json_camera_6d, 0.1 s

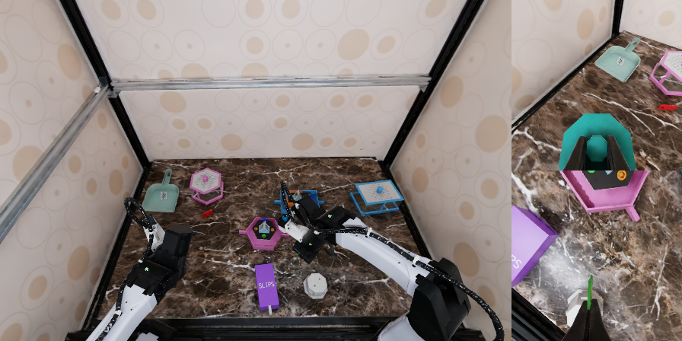R 146 257 822, -18 55 82, 64 -56 52, 2. L -291 209 779, -51 -17 84, 81 -43 40, 18. Camera 907, -1 -67 -74
{"right": {"position": [0.146, 0.257, 0.822], "rotation": [-0.745, -0.617, 0.253, 0.643, -0.563, 0.520], "gripper": 0.002}, "left": {"position": [-0.291, 0.209, 0.779], "rotation": [-0.298, -0.884, -0.360, 0.806, -0.435, 0.401], "gripper": 0.018}}

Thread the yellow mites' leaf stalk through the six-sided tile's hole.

{"right": {"position": [0.122, 0.240, 0.831], "rotation": [-0.753, -0.617, 0.230, 0.631, -0.576, 0.520], "gripper": 0.000}, "left": {"position": [-0.291, 0.209, 0.779], "rotation": [-0.297, -0.885, -0.359, 0.807, -0.434, 0.401], "gripper": 0.000}}
